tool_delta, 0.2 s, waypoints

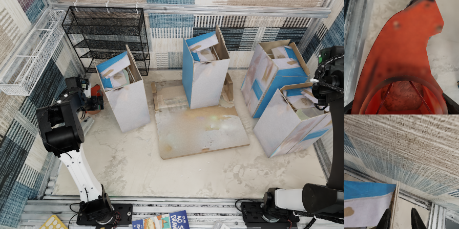R 509 490 376, 80 55 23, 34 -11 -93, 26. L -411 828 626, -6 85 52, 99 0 11, 92. Camera 861, -2 83 56, 100 2 0

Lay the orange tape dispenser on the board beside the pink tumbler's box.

R520478487518505518501 L499500500500500500501
